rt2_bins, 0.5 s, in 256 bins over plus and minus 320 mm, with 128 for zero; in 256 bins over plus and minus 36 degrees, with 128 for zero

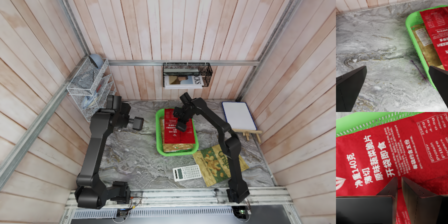R 403 -12 146, 11 41 -90, 96 -29 -2, 4. L 306 260 306, 57 -15 -80, -24 -97 1, 85. Camera -119 68 896, 64 -1 -77, -1 -100 0

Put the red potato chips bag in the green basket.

0 125 131 127 130 129 137 255 128 128 128 128 128 128 0
